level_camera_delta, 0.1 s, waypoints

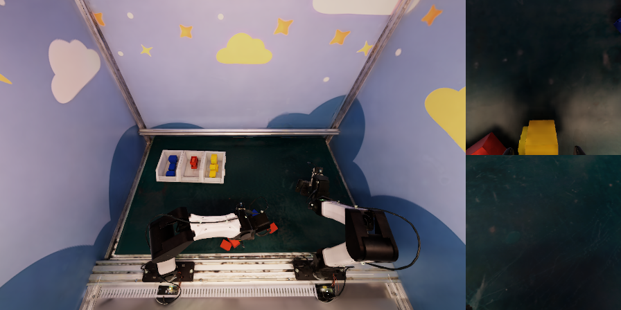R 393 846 486, 20 62 76, 97 1 -26, 97. L 35 873 262, -1 96 27, 100 0 2, 40. Camera 908, 0 78 63, 100 0 0

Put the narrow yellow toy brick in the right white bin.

R500499500500500500500 L500503500500500501499
